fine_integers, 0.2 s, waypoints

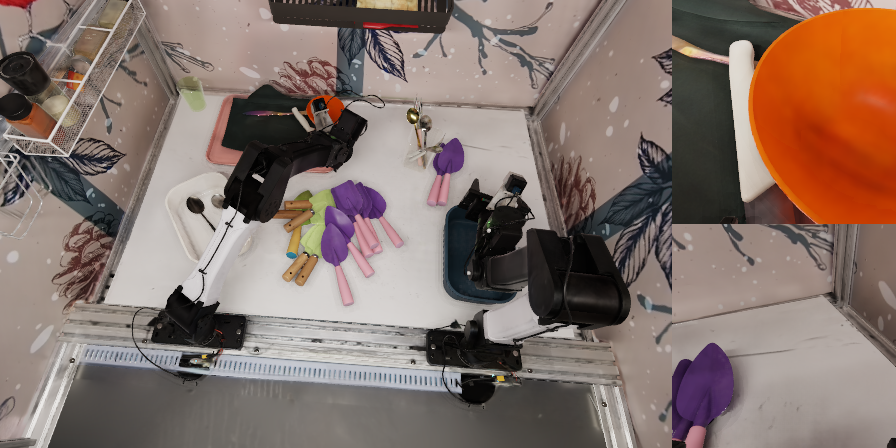R 356 -355 124, 95 -25 -18, -27 -96 -7, 88. L 577 92 26, 74 40 -54, 46 -89 -2, 36. Camera -131 -3 843, 45 2 -89, 7 -100 1
35560,-35503,12364,22970,-3836,19300,8780,57708,9216,2581,-24943,-5879,-13483,3583

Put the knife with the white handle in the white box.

35565,-35497,12366,22970,-3832,19303,8780,58372,10033,1871,-24879,-5976,-13437,3596
